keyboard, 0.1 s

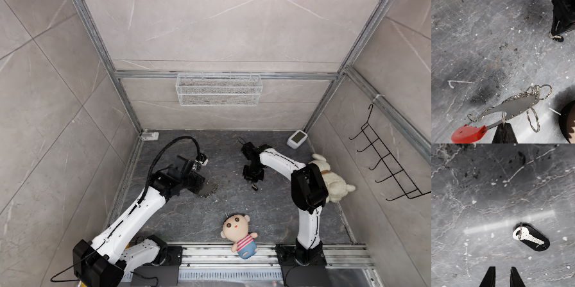R 196 848 430, -5 100 -7, 96 3 -26, 14. L -57 688 353, 41 79 45, 82 -11 -56, 2. Camera 905, 1 78 63, 100 -1 0

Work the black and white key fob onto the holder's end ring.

R> d2 f2 w4 k1 x1 L> x1
